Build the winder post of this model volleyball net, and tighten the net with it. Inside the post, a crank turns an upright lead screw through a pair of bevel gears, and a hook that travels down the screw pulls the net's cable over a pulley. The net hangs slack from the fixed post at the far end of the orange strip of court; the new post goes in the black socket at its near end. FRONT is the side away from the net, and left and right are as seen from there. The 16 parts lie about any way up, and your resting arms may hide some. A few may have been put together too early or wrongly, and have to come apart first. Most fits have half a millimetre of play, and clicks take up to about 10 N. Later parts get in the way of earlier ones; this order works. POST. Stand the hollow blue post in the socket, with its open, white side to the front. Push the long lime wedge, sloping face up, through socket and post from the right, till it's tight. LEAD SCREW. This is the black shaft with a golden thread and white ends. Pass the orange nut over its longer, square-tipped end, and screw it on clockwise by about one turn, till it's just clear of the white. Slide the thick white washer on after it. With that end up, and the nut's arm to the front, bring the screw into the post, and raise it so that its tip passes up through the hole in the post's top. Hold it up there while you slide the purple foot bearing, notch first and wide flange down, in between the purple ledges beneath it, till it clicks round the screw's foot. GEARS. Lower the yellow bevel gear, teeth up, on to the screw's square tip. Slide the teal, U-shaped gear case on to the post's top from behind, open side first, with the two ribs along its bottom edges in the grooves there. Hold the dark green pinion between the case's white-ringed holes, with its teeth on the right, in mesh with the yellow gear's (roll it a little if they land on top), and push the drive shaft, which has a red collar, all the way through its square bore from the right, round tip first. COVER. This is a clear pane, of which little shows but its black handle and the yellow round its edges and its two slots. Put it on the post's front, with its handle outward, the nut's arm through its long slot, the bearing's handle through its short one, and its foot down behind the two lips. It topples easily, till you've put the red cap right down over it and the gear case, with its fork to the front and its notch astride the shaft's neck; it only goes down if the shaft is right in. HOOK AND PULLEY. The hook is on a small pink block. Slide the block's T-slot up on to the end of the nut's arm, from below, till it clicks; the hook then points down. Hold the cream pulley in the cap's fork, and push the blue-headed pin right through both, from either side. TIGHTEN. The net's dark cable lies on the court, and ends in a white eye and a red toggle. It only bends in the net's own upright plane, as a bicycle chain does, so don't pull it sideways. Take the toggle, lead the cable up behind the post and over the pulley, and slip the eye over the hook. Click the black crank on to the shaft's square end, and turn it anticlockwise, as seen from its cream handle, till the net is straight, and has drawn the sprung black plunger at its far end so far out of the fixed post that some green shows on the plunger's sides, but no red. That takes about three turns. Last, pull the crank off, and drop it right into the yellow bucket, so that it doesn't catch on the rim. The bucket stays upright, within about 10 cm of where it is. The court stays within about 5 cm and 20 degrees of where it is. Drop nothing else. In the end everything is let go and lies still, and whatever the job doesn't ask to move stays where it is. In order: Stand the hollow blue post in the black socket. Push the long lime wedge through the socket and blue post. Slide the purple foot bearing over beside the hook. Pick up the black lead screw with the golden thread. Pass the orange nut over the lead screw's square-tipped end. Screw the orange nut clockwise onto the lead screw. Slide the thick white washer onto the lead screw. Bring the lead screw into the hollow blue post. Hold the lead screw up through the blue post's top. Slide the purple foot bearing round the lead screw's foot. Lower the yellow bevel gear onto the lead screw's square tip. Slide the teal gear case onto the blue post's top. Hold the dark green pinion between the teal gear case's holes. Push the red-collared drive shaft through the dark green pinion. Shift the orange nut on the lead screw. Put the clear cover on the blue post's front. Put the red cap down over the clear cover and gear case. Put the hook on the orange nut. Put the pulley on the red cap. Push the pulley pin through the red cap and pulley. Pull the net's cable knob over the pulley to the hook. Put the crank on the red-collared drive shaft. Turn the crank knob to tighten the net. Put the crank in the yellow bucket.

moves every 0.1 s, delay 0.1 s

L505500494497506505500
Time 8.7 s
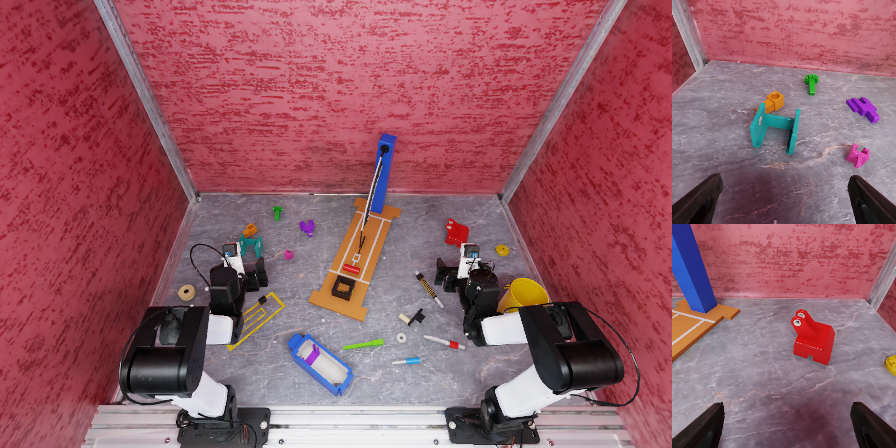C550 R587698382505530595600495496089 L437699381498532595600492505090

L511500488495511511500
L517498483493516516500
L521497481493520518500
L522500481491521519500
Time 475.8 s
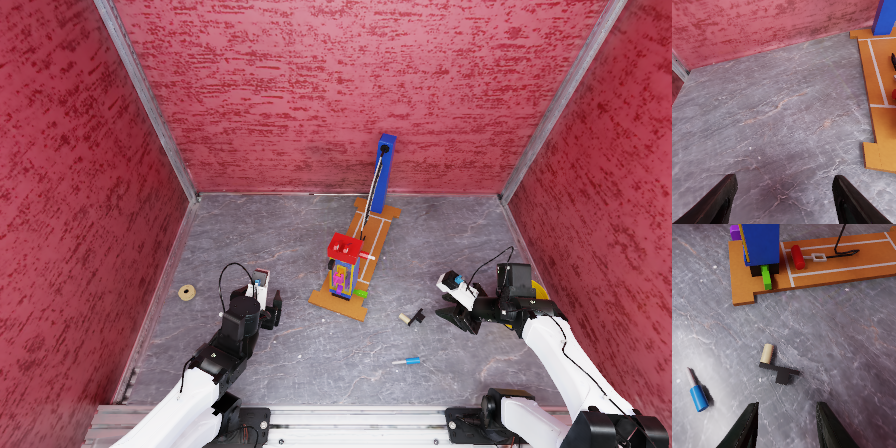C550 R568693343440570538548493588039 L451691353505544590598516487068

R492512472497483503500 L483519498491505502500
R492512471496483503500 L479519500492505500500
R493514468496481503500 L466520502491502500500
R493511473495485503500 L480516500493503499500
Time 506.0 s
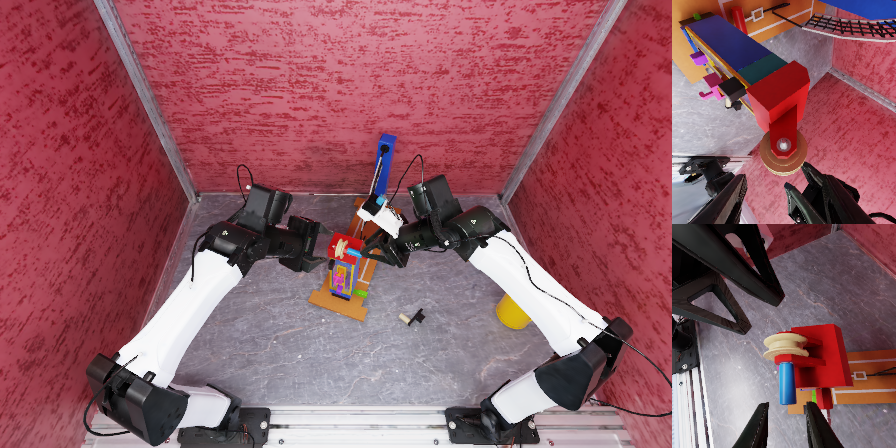C550 R517648355428566521537512592024 L496647358569561538524431568054

R500503501 L500503501
R499502502 L500502501
R499502502
R499501502
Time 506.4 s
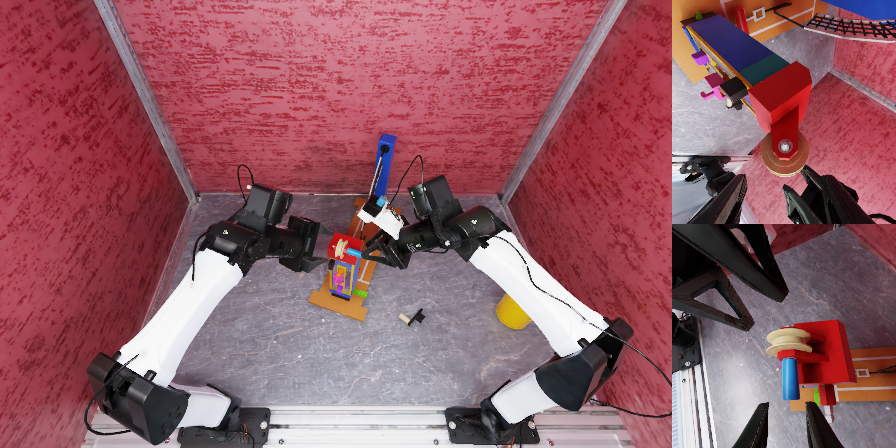C550 R517649355428567520537513592024 L496648358569562538524432569054

R499501502
R499501502
R499501502
R499501502
R499501502
R499501502
R508513502500500500519 L493506501505504505500
R516525503501500500519 L485511502510507510500
R524536502501499500511 L481514501512509513500
R526536499502498501500 L481516498511510514500
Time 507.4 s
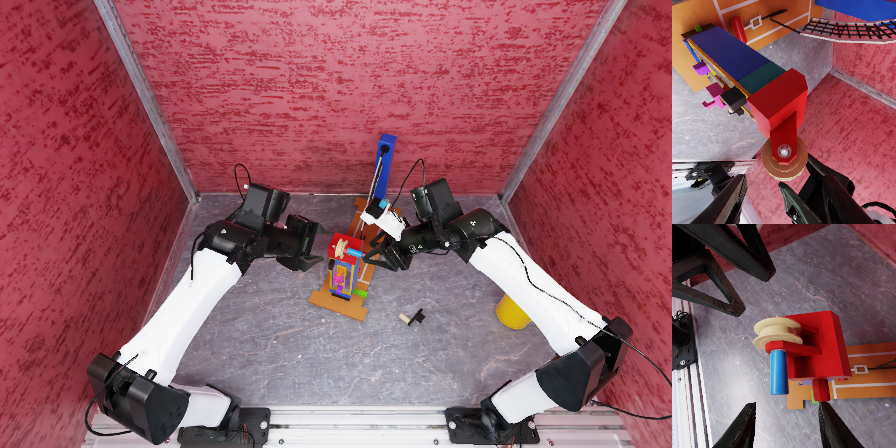C550 R520654356429568520539514591043 L494649359568562539529429564054

R524528499505497503500 L482514496511510514500
R518527502507496505500 L482513496512510514500
R514529506508496505500 L481513496512510514500
R511531509508496505500 L480512496512509513500
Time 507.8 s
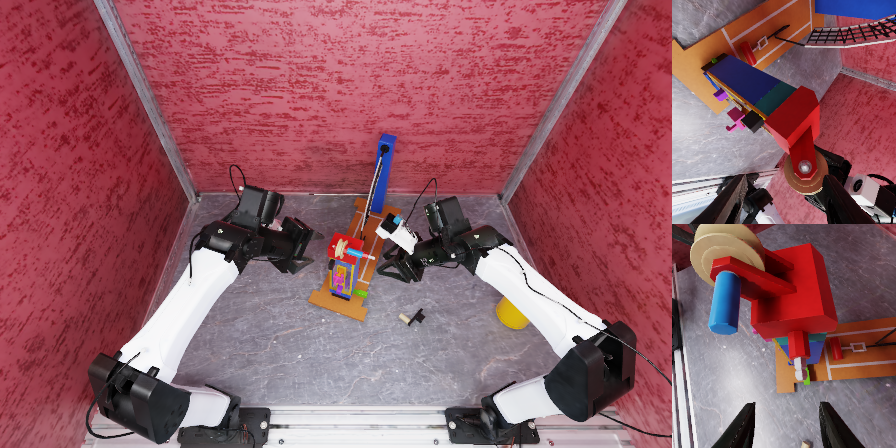C550 R530669358429567520539515591043 L489653359564567538545428553054

R507532513509496505500 L480510496513509513500
R503532517510496506500 L480510496513509513500
R500535519510497506500 L481509496513509513500
R498539521509497505500 L481509496513509513500
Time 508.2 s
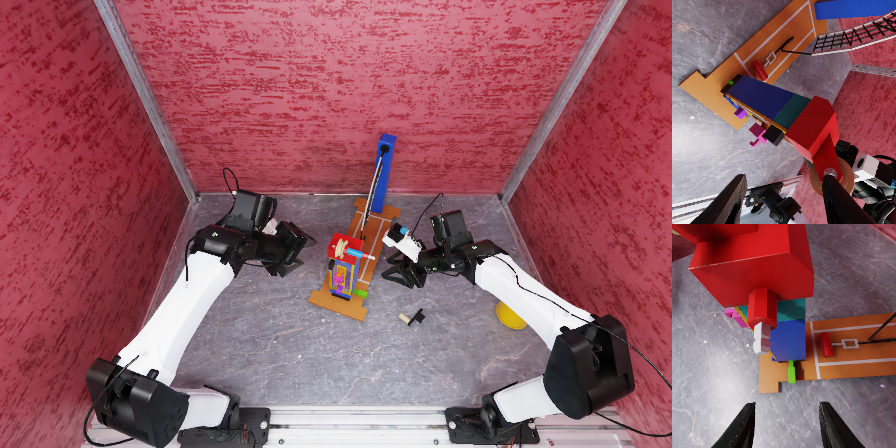C550 R532678362427564523538511592043 L484656360560569540555428542054

R498539522509497505500 L481510496513510514500
R497536524509497505500 L481509497513510514500
R497536524510498506500 L481509498513509514500
R497536523510498506500 L481510497513509514500
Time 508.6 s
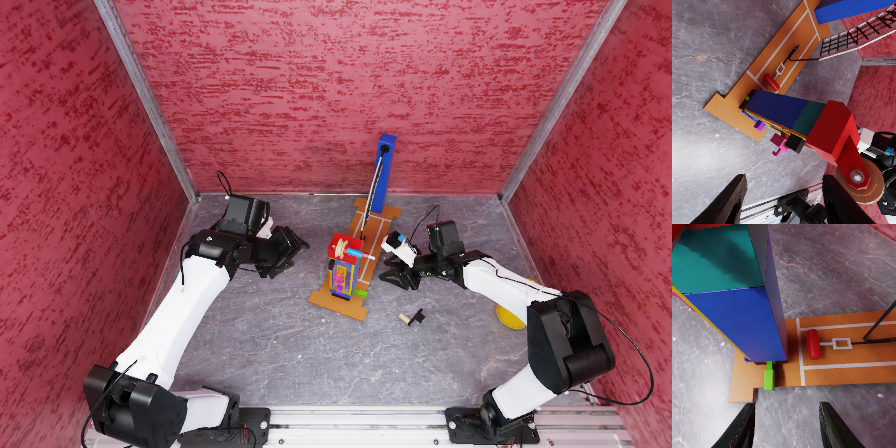C550 R533692369424560526537507592043 L479660360556571542566431529054

R497536522510498505500 L481509497514509513500
R491534521509498505500 L480508499515510513500
R485533520509497505500 L480507501516510514500
R482529516508497504500 L483505502515510513500
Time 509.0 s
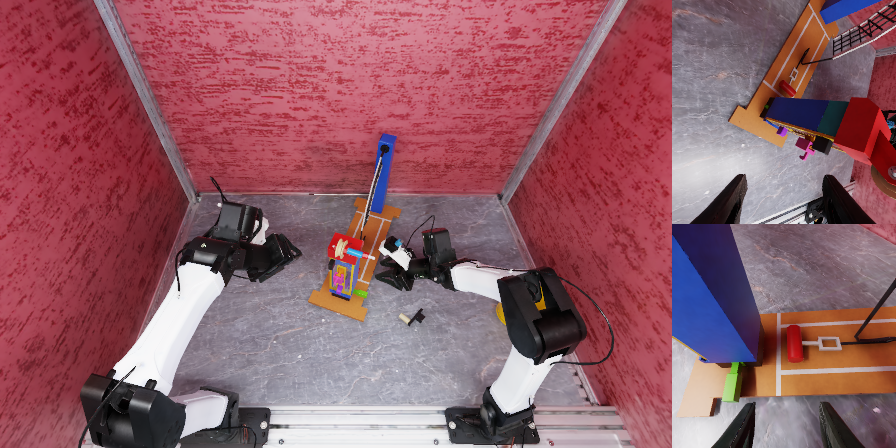C550 R531706378422555530537502593043 L473664359551573544577437515054

R480522512505498504500 L481506502517511514500
R477512508504499503500 L478508503518512516500
R481502506503499503500 L476510503520513518500
R488498505503500502500 L476509503521514518500
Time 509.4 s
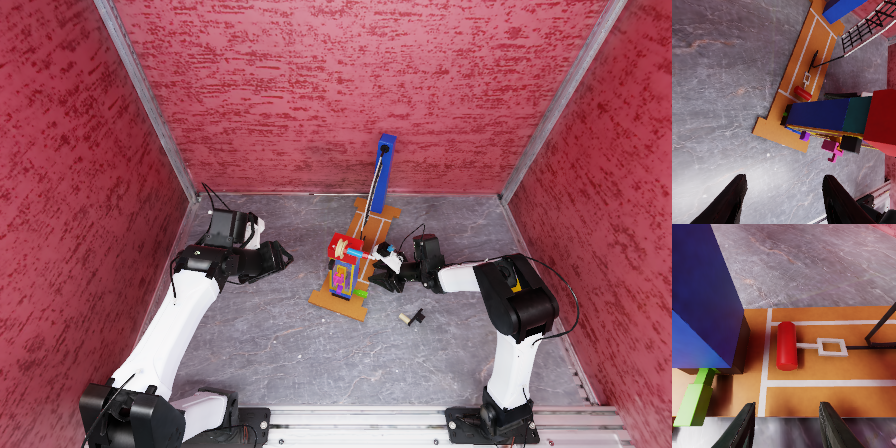C550 R527713380420552530535500594043 L468668359548574547584445501054

R495499503 L476508504521515519500
R498502501 L476507504522515519500
R499504499 L477507505522515519500
R499505499 L478508504522515519500
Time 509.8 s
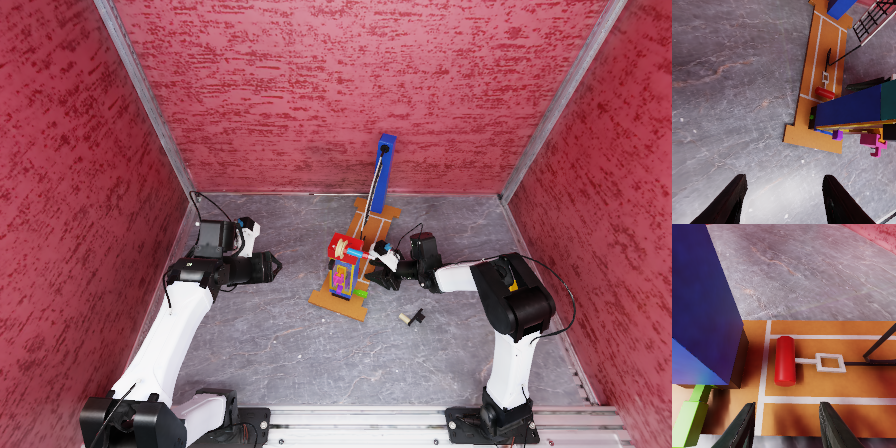C550 R525711382419550531534498594043 L460673359543573553590460482054

R499505499 L485503504517512514500
R499505498 L487500505516511513500
R499503498 L489499505515511512500
R500502498 L489501503515510511500
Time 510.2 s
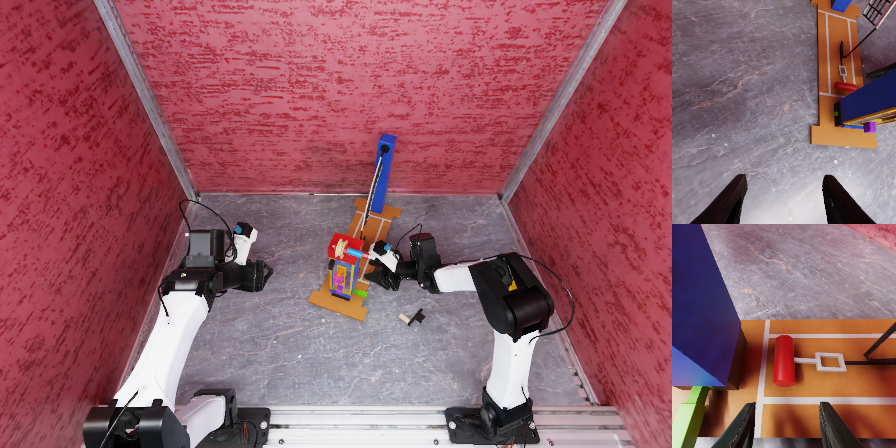C550 R525712382419550531535498594043 L454676359538572558592476469054

R501502498 L493500502512509508500
R501501498 L495498502511508507500
R501502498 L496497502511508506500
R501502498 L496499501510507506500
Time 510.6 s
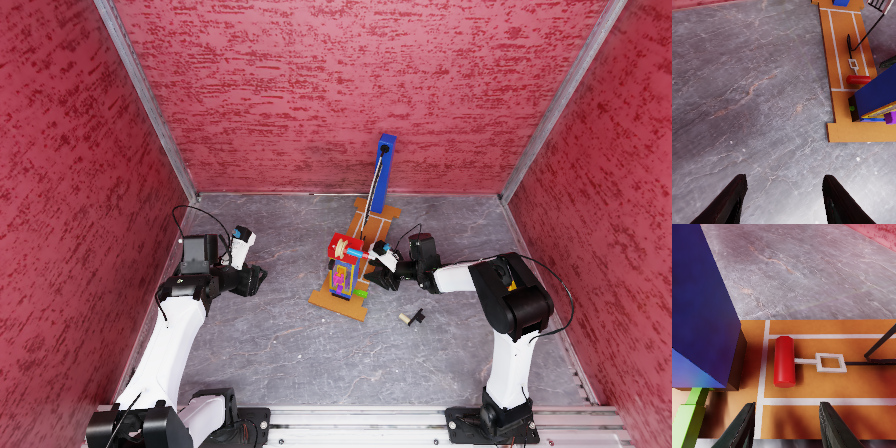C550 R525712382419550532535498594043 L451678360536570561591487461054

R501502498 L496499500510507506500
L496499501510507506500
L497497501509506504500
L500496501507505502500
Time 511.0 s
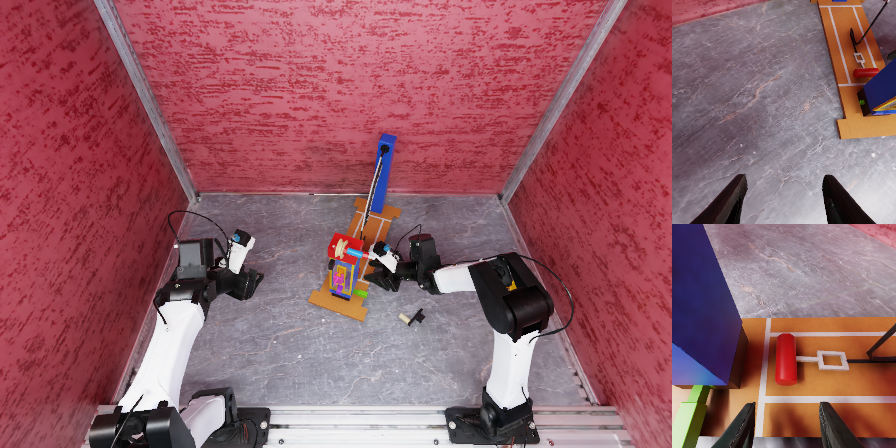C550 R525712382420550531535499594043 L448680360535569563589495455054

L502494501506504501500
L503495501505503500500
L503496500504502500500
L503496500503501500500
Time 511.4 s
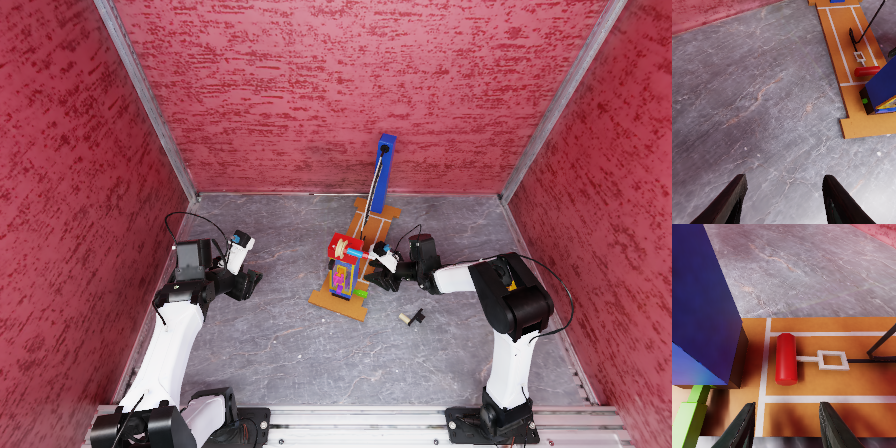C550 R525712382420550531535499594043 L448680360536567564588497453054

L502496499
L502497500
L502499500
hold
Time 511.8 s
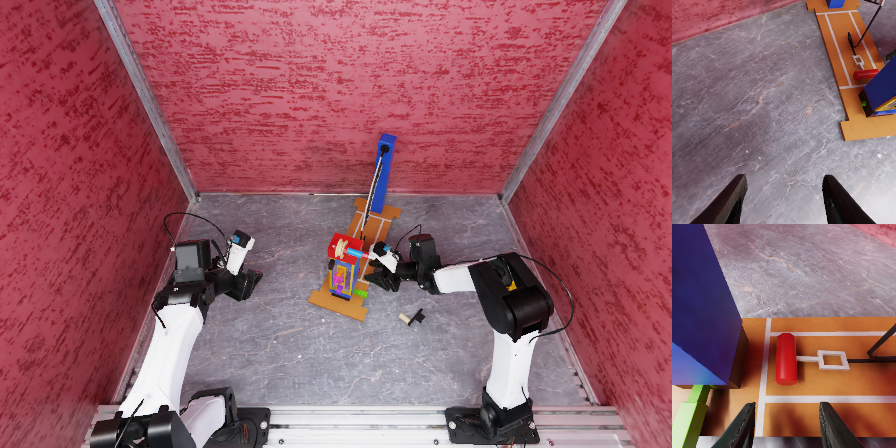C550 R525712381420551531535499594043 L448679360536566566588498453054

hold
R493503503
R488506505
R485508506
R485505508
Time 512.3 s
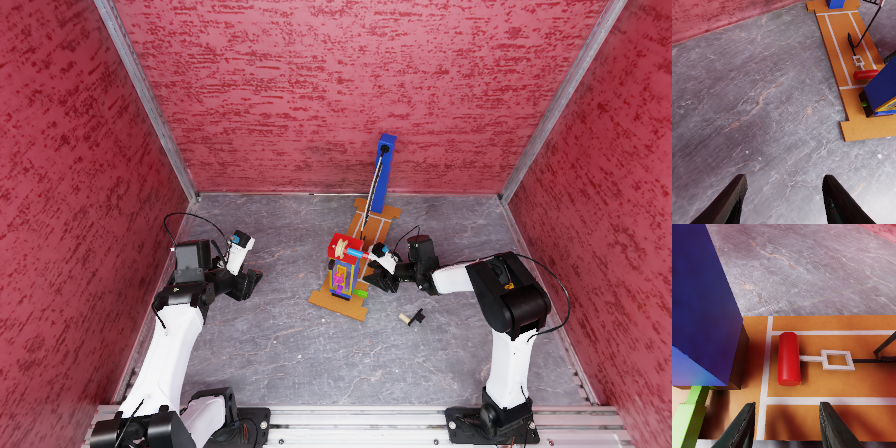C550 R524715381420551530535499594043 L448679360536566566588499453054

R487499511
R488496512502501502500
R489497512
R490498510
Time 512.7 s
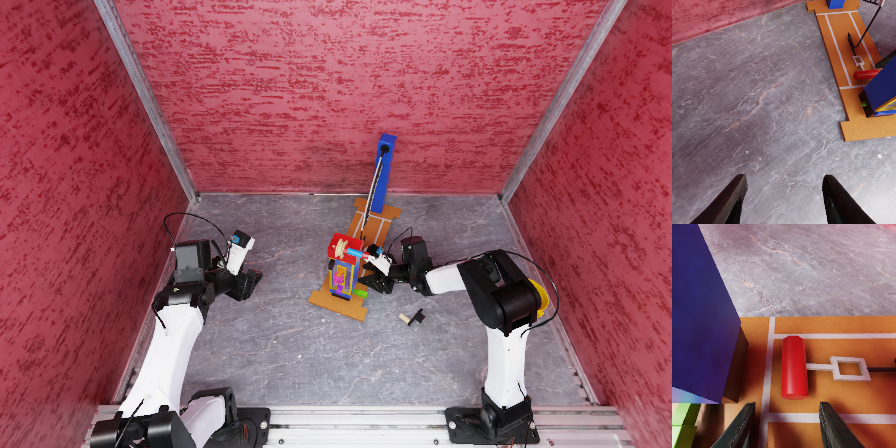C550 R520717382419551529534500594043 L448679360536566566588499453054

R490498509
R490498509
R491497508
R494497507
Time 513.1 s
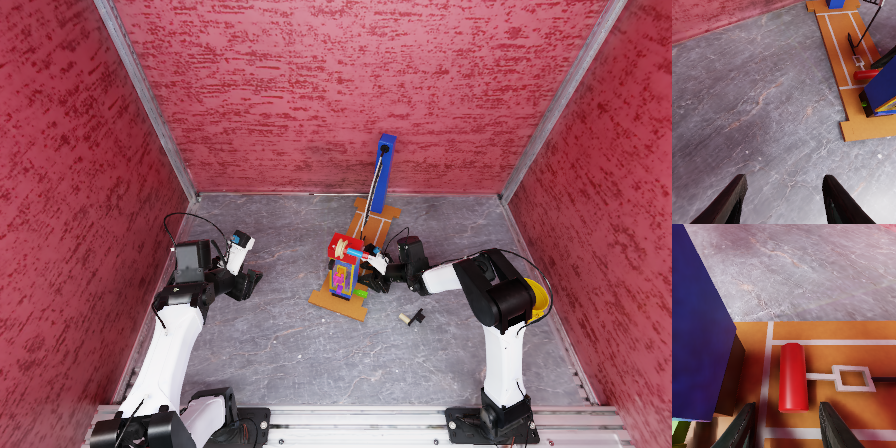C550 R518718383419551530534500594043 L448679360536566566588499453054

R496497506
R497497506
R497497506
R496497506
R497497505
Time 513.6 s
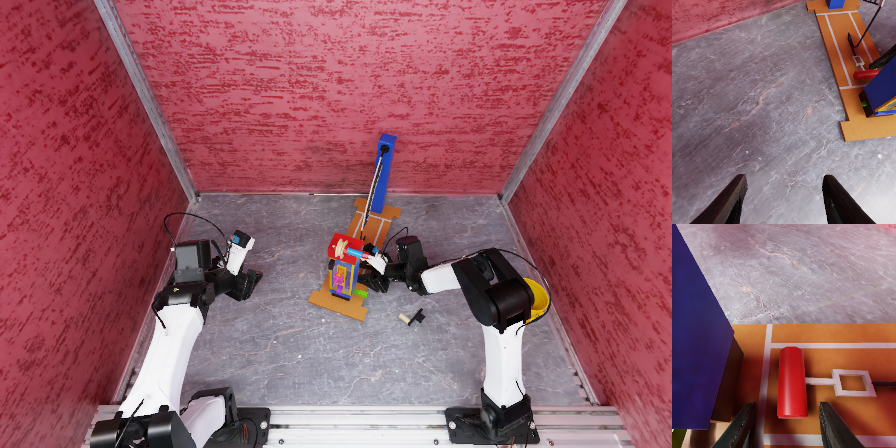C550 R518718383419551530535500594043 L448679360536566566588499453054

R498498503
R499499502
hold
hold
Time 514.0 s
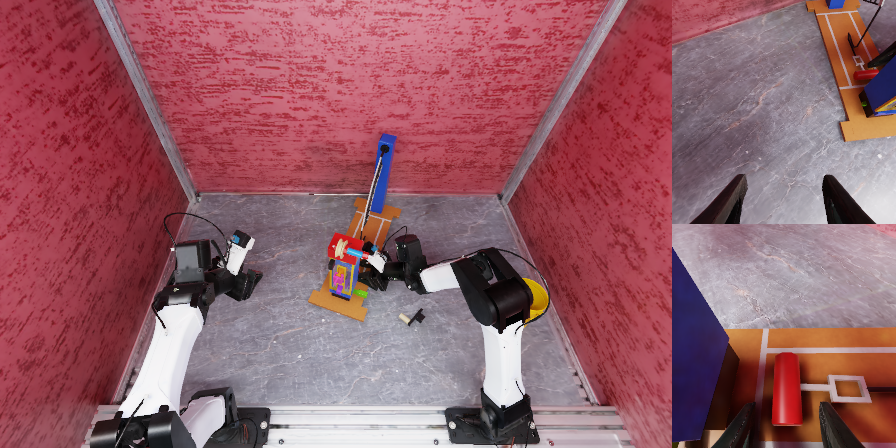C550 R517717384419550531535499594043 L448679360536566566588499453054

R500500500500500500460
R500499500500500500460
R500499500500500500478
R500500500500500500482
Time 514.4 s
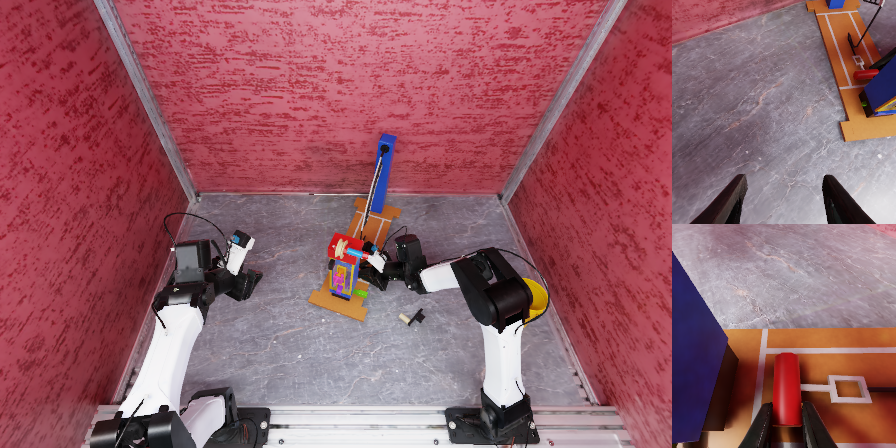C550 R517717384419550531535499594019 L448679360536566566588499453054

R500500500500500500482
R500500500500500500482
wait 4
R500491500501500499490
R500482500
R501470500501501498490
R501457500
R501448500
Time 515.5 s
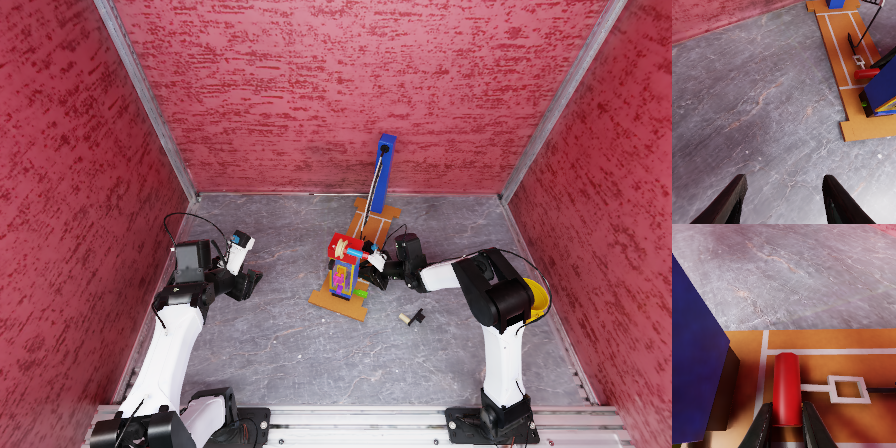C550 R517715384419551530535500594019 L448679360536566566588499453054

R501447500
R502449501
R503449502
R503448502
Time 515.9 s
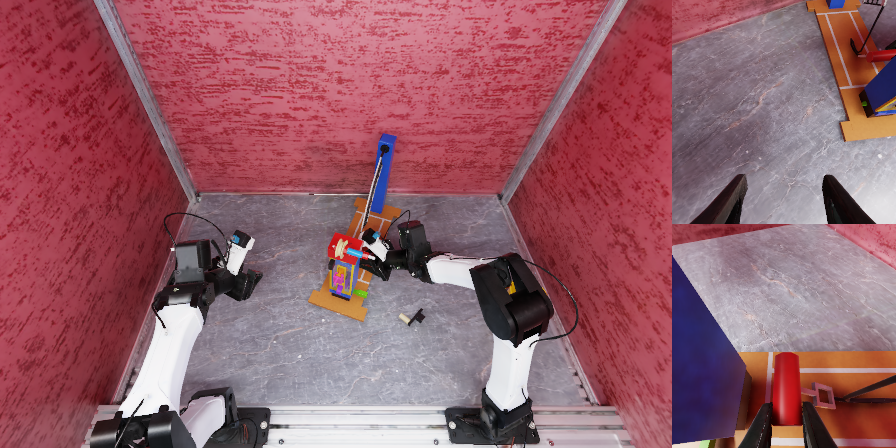C550 R517702385420551530535500594019 L448679360536566566588499453054

R502447500
R501447497
R499448495
R499448495
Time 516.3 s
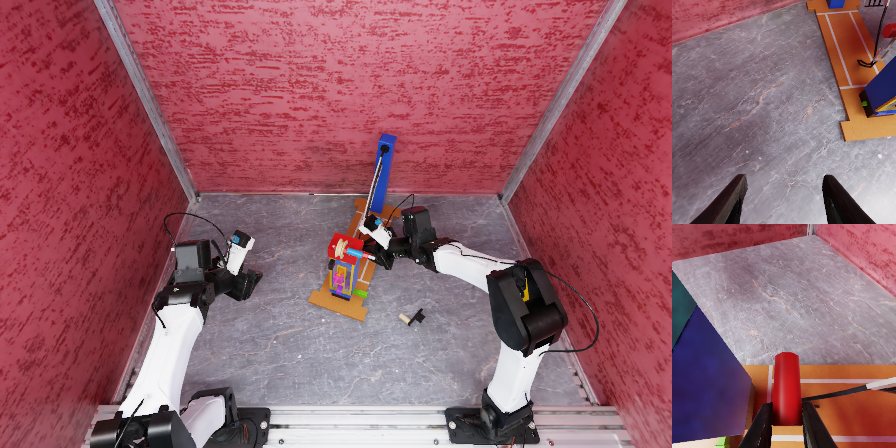C550 R517688386420552530535499594019 L448679360536566566588498453054

R499447494
R498447493
R498446492
R497447490
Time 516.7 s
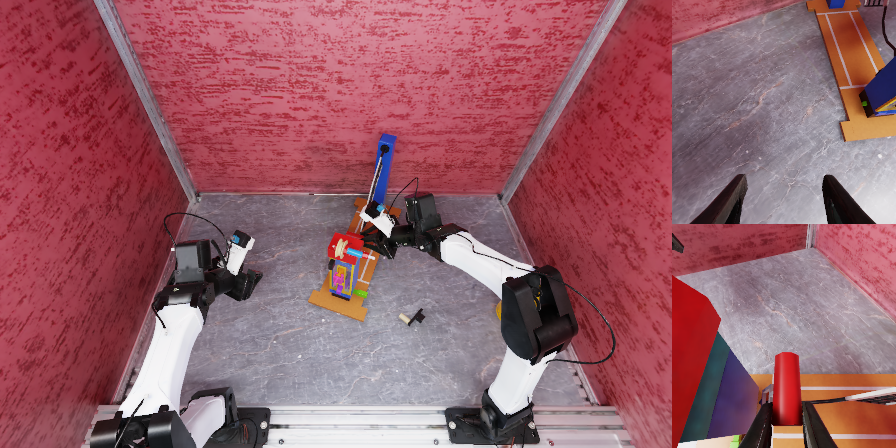C550 R517676385420552530535500594019 L448679360536566566588498453054

R496447488
R495448484
R494449482
R492451477
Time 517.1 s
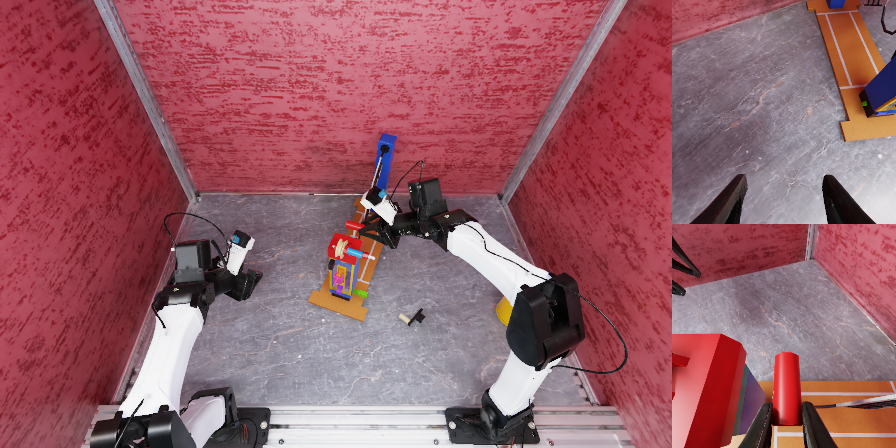C550 R517662383420552531535499594019 L448679360536566566588498453054

R491453475502501500490
R490457471
R489459469
R488464466502501500490
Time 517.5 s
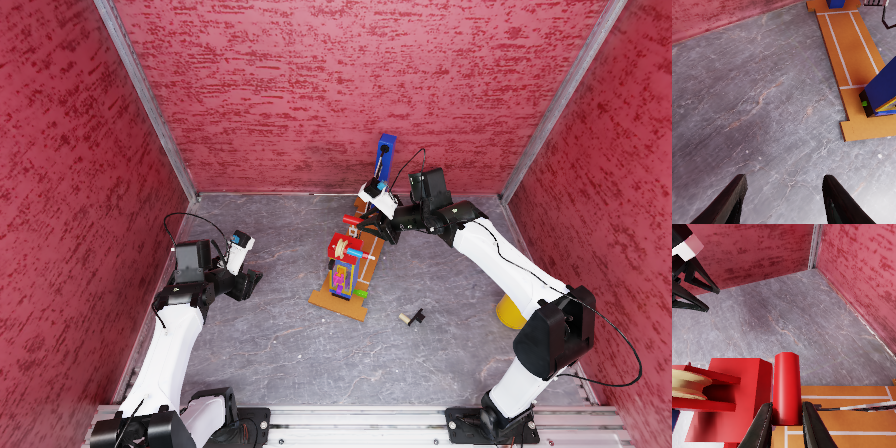C550 R515652378421553531535497594019 L448679360536566566588498453054

R487469464503501500490
R486476462503501500490
R485482461504501500490
R485490461504501500490
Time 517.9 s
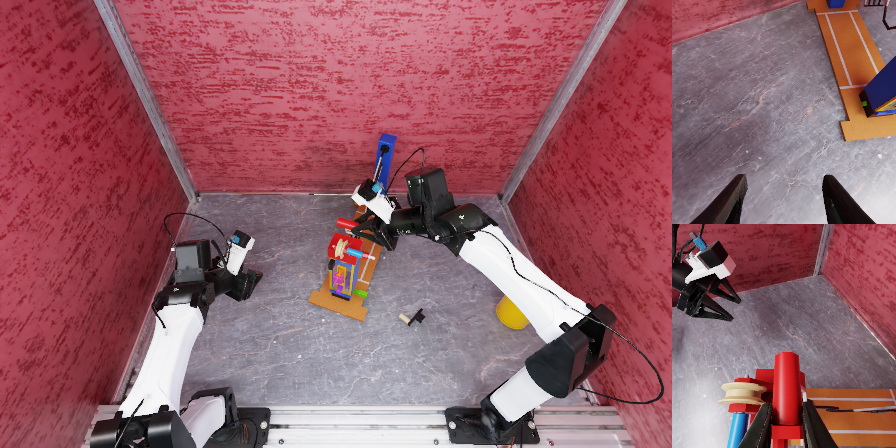C550 R511643367421553532535495594019 L448679360536566566588498453054

R485497462503501501490
R486501464
R486503466
R486505467501501502490
